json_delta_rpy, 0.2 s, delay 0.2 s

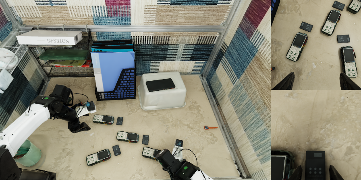R 169 -252 26, 58 -12 -81, -20 -98 1, 45. L 277 184 163, 18 -53 -83, -94 -34 1, 74. Camera -101 -67 879, 64 3 -77, 6 -100 1

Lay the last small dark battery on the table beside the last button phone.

{"right": {"position": {"x": -14.3, "y": 13.1, "z": 31.2}, "rotation": {"roll": 0.2, "pitch": -0.2, "yaw": 0.1}}, "left": {"grip": 0.84}}
